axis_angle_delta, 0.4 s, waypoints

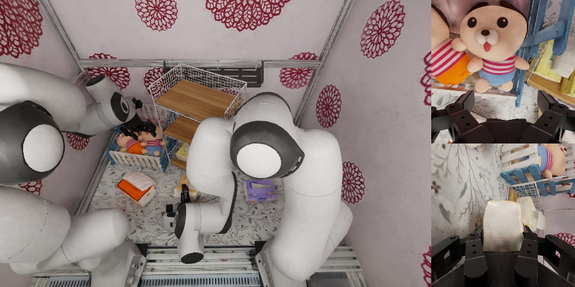R 261 83 70, 88 20 -42, 44 -9 89, 42. L 473 264 208, 11 -22 -97, -1 -98 22, 85. Camera -140 -48 878, 65 -2 -76, -2 -100 1

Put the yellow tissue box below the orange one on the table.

right position: -1.0 0.4 -1.1; rotation: 0.42 -0.34 -0.85 0.5; gripper: 8.5
left position: 0.0 0.0 0.0; rotation: 0.38 0.09 -0.92 0.1; gripper: 8.5
